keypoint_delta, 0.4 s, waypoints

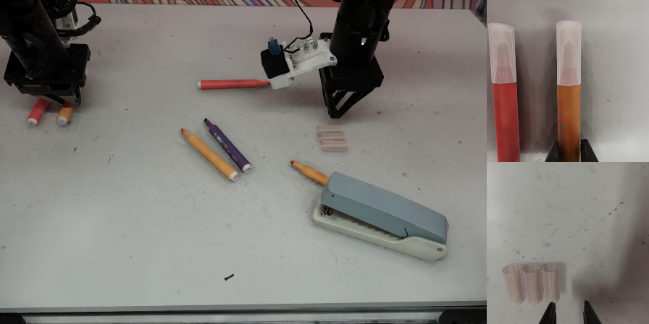R 145 368 478, -3 100 6, -5 -6 100, 24. L -256 391 511, -2 94 33, 100 1 3, 14. Camera 411, 2 71 70, 100 -3 0

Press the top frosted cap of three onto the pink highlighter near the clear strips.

R499502498502500496502499505 L500500500486500500514500500
